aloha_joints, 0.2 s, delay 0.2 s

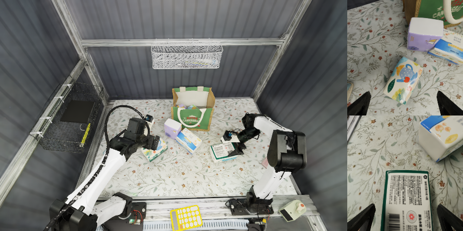R joints -7 104 70 -71 -37 -113, 281 -235 88, -13 63 -76, 98 19 -1, 90. L joints -23 65 57 -41 0 0, 293 184 202, 61 -25 -76, -39 -92 -1, 90. Camera -124 68 881, 63 -1 -77, -3 -100 -1
[-0.395, 1.129, 0.999, -0.722, -0.007, 0.006, 1.00, -0.129, 1.823, 1.229, -1.232, -0.649, -1.966, 0.99]

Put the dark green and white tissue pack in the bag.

[-0.395, 1.129, 0.999, -0.722, -0.007, 0.006, 1.00, -0.054, 1.839, 1.092, -0.981, -0.660, -1.853, 1.00]
